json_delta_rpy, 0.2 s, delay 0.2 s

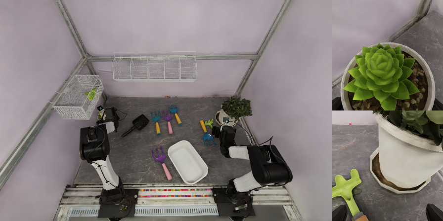R 385 -338 83, 87 -29 -40, -25 -96 14, 91. L 468 479 77, 58 59 -56, 71 -70 0, 91. Camera -112 50 868, 64 0 -77, -1 -100 0

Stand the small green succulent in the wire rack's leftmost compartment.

{"left": {"position": {"x": 3.3, "y": 3.7, "z": -0.5}}}
